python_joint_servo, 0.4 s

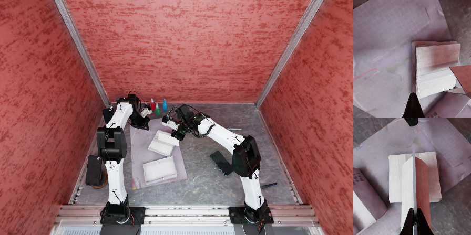R joints 41 122 109 -47 -16 -21, 373 71 133, 19 50 -84, 92 -40 -3, 3. L joints -1 127 113 -73 23 18, 440 228 100, 4 -39 -92, -36 -86 35, 0. Camera -118 62 891, 63 -1 -77, 0 -100 1
right.servo_j([0.713, 2.123, 1.896, -0.823, -0.274, -0.366])
right.gripper.move(0.003)
left.servo_j([-0.021, 2.209, 1.977, -1.280, 0.398, 0.322])
left.gripper.move(0.000)

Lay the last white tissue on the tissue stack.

right.servo_j([0.730, 2.193, 2.005, -0.788, -0.296, -0.342])
right.gripper.move(0.000)
